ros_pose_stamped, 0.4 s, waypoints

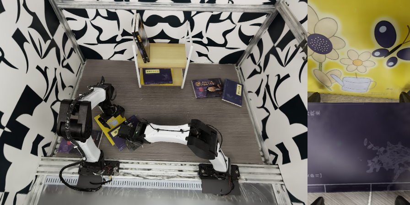R 139 124 31, 20 15 -97, 64 -77 2, 78. L 248 256 32, -20 -19 -96, 74 -67 -2, 90. Camera -125 38 904, 50 0 -86, 3 -100 2
right_pose: {position: {x: 0.1393, y: 0.1237, z: 0.0310}, orientation: {x: -0.932, y: -0.340, z: -0.123, w: 0.036}}
right_gripper: {position: 0.0779}
left_pose: {position: {x: 0.2480, y: 0.2562, z: 0.0322}, orientation: {x: 0.905, y: 0.401, z: -0.132, w: 0.046}}
left_gripper: {position: 0.0898}

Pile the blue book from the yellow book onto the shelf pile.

right_pose: {position: {x: 0.1364, y: 0.1264, z: 0.0098}, orientation: {x: -0.934, y: -0.334, z: -0.123, w: 0.040}}
right_gripper: {position: 0.0771}
left_pose: {position: {x: 0.2484, y: 0.2538, z: 0.0134}, orientation: {x: 0.909, y: 0.394, z: -0.131, w: 0.044}}
